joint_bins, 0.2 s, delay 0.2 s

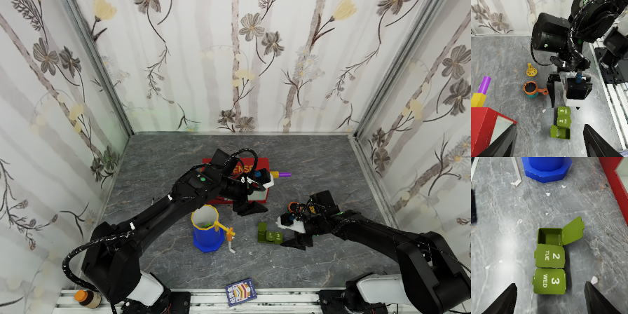R joints 20 78 31 -18 -42 -57, 204 -111 59, 6 73 -68, 100 -7 1, 68. L joints -37 85 70 -30 41 34, 247 -18 233, 2 -83 -55, -100 -2 -1, 70. Camera -123 75 891, 63 -2 -77, -1 -100 1

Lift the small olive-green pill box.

131 133 127 135 129 130 182 128 128 128 128 128 128 186
